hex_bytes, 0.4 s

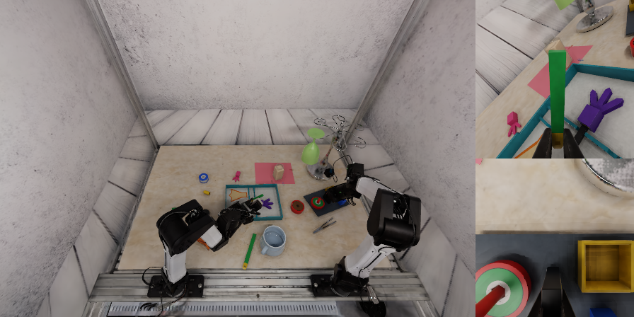R 442 835 511, -16 92 36, 93 2 36, 14. L 62 794 455, 55 21 81, 64 52 -57, 9. Camera 886, 0 74 67, 100 0 0

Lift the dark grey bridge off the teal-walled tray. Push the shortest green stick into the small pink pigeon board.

7DA8028527F2811806FFF7FC802801800800800FFF
